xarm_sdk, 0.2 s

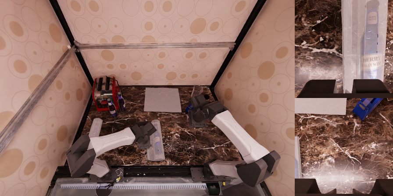R 217 -220 186, 33 -1 -94, -2 -100 0, 31. L 136 59 61, 22 -20 -95, 4 -98 22, 3. Camera -125 62 876, 64 -1 -77, -1 -100 0
right.set_servo_cartesian([216.8, -220.0, 185.8, 179.9, -19.5, -0.9])
right.set_gripper_position(360)
left.set_servo_cartesian([135.6, 59.0, 61.3, 167.3, -12.0, 4.8])
left.set_gripper_position(29)

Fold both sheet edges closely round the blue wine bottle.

right.set_servo_cartesian([212.5, -255.6, 187.1, 179.4, -20.5, 1.7])
right.set_gripper_position(459)
left.set_servo_cartesian([142.8, 34.0, 78.5, 171.2, -14.4, 4.5])
left.set_gripper_position(0)
